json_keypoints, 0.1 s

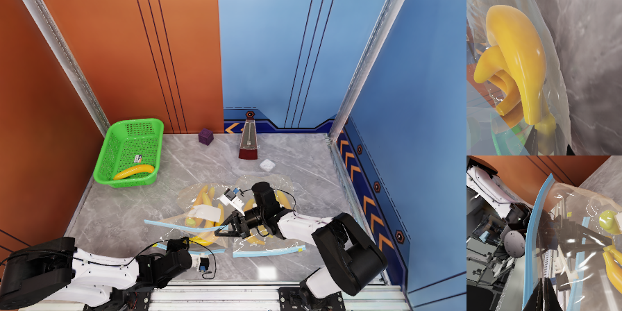R 161 -15 165, -34 93 -13, 63 12 -76, 3. L 182 113 30, 78 -21 -59, -54 23 -81, 16. Camera -132 -63 880, 65 0 -76, 0 -100 0
{"right": {"points": [201.8, -127.0, 180.9, 153.7, -16.7, 173.6, 168.2, -13.9, 156.1]}, "left": {"points": [88.2, 138.6, 100.7, 172.2, 117.1, 15.8, 191.7, 108.9, 44.6]}}

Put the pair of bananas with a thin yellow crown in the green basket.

{"right": {"points": [201.8, -127.0, 180.9, 154.4, -16.6, 172.6, 167.1, -14.1, 157.3]}, "left": {"points": [57.7, 137.2, 113.3, 144.5, 114.9, 32.8, 155.9, 111.0, 48.7]}}
